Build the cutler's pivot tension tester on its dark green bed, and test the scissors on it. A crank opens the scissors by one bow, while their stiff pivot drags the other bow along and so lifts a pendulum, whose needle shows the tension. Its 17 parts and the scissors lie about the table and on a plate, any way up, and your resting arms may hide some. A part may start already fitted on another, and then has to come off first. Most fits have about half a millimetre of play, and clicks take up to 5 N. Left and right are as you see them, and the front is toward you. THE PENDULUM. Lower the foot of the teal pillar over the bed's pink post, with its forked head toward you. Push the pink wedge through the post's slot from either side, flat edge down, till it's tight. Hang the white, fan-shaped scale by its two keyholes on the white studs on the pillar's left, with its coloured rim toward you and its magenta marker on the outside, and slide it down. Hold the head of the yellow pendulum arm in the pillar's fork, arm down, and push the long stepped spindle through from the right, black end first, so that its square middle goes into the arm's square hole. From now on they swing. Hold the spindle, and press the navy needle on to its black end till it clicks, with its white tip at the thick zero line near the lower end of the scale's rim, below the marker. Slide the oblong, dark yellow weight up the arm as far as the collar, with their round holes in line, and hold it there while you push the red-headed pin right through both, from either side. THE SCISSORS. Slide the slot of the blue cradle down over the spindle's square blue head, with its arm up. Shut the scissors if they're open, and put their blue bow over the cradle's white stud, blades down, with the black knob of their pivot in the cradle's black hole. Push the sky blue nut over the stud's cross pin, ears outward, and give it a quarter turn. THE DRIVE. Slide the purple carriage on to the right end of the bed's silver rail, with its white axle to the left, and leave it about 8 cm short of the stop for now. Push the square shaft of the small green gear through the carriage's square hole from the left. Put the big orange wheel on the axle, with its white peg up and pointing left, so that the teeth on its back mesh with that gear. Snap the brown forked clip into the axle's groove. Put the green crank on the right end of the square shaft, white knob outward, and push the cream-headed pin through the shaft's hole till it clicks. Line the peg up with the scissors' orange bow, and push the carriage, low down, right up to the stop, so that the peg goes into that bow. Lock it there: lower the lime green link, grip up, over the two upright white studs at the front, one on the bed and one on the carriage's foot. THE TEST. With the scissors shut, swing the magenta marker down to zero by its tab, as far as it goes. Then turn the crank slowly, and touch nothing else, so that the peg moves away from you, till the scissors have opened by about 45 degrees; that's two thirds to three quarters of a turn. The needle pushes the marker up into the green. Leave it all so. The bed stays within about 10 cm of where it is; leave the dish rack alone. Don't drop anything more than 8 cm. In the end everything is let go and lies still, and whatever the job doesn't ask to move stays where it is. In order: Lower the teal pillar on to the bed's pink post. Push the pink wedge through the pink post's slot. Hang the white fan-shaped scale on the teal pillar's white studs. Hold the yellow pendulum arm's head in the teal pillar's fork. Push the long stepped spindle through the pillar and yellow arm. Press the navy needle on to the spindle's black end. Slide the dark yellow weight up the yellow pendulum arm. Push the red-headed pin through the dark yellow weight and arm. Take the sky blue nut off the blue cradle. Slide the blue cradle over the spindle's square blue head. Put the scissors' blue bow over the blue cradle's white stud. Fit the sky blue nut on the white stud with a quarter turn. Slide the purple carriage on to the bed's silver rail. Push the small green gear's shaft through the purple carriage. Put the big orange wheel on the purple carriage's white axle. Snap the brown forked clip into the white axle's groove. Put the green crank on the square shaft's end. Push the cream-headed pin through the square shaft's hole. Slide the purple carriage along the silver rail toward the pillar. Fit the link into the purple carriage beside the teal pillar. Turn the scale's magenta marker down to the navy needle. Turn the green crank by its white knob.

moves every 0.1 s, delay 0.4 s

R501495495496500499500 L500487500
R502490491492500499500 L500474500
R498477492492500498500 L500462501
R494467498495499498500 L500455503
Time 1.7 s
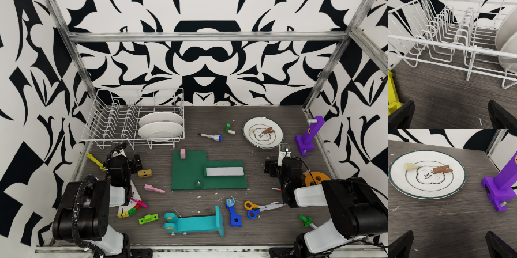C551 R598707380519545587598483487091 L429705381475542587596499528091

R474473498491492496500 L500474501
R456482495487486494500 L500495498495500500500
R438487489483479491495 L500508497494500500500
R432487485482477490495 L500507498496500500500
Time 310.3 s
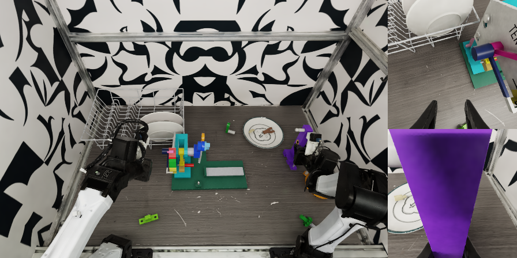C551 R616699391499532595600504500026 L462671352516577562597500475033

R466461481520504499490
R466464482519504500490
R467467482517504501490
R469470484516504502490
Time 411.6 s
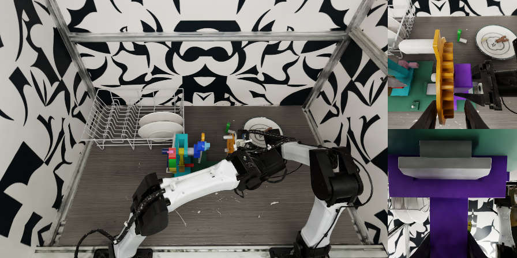C551 R543699368407538497503500400038 L541670359497565576600500503033

R499497496
R499497496
R499497496
R499497497
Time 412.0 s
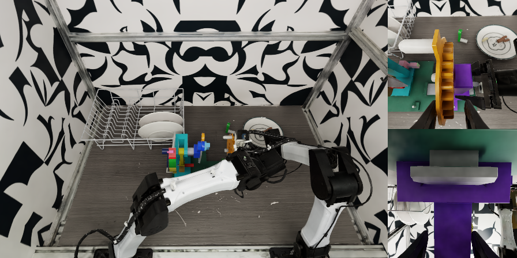C551 R543699369408539498502500400054 L541670359497565576600501503033

R499497497
R499497498
R500498498
R500498499
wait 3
R512495494499499500500 L496493491500499502500
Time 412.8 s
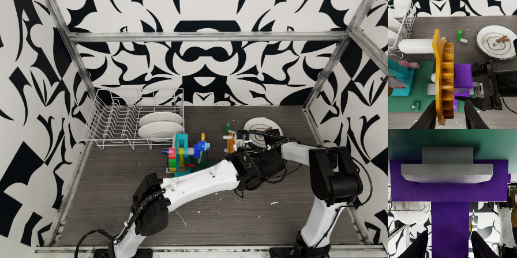C551 R543699368408538497502499400054 L541670359497565576600501503033

R524490488498497500500 L491486482500498504500
R533486490498497499500 L489477478500499504500
R539482498501498499500 L491468478
R540488496501497496500 L483465487500501500500
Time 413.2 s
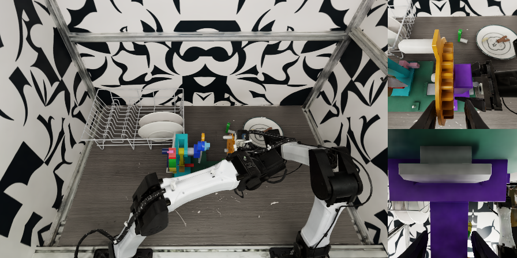C551 R543699368408538497503499400054 L541670359497565576600501503033

R540496493502496493500 L474463496
R549501492503494489500 L464462503
R558502493505493486500 L459464506
R572501498508493482500 L454469507499501503500
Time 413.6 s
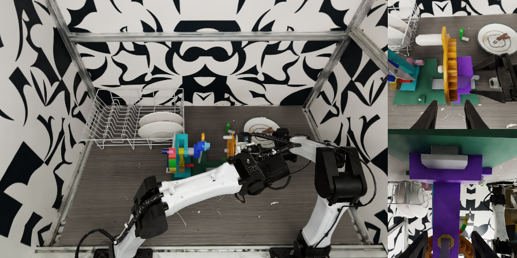C551 R552694367408539497505502400054 L540665353495565576600504503033

R581501500509493478500 L453472505498501504500
R586501506510494475495 L450474495497502504500
R587502511510495473495 L448475487497502503500
R584504519510496470500 L451481483497502502500
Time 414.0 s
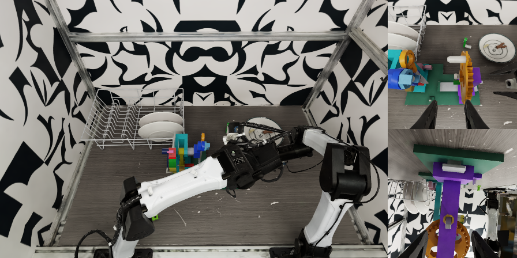C551 R567692369411546499506510401054 L530652354497564577600500504033

R581506525511498467500 L457484485497502501500
R574508535511501463500 L474493491497501501500
R571510544512504460500 L489502496496502502500
R562512558512509454495 L500508498495502503500
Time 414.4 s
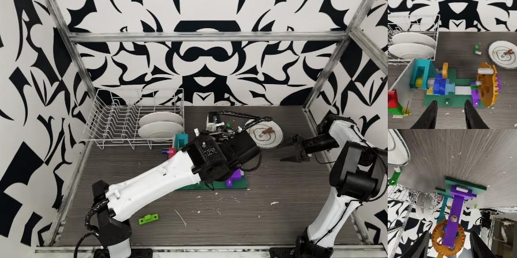C551 R593689376424565509510526404050 L514642354496562578600501505033

R554513569512513449495 L502510499495502503500
R528517574510515446495 L502509499496502502500
R507519576509515444500 L502508499496502502500
R487526567505514446500 L502508499497501502500
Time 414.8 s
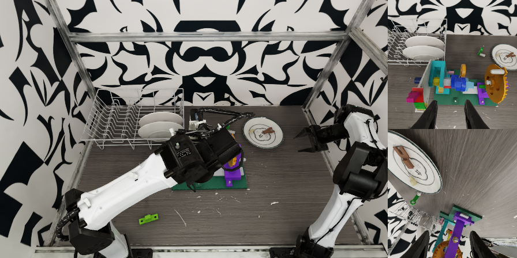C551 R616688388454586524521536409048 L505637351497562579600499505033

R478529557502514448500 L502506500497501502500
R476531545500512452500 L502504500
R475530534499510455500 L501502500
R478526527500508465500
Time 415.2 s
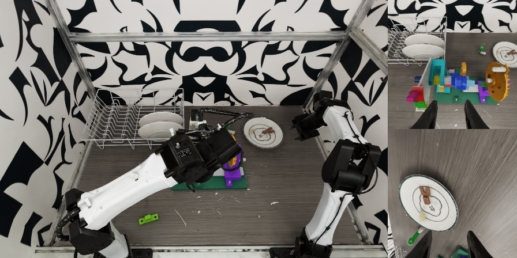C551 R612693405493595529534530411044 L505638351497563578600500504033

R480522523501506473500 L500496500
R496511514502506481500 L500496500
R512502506503506486500 L500496500
R521496500502507489500 L500496500
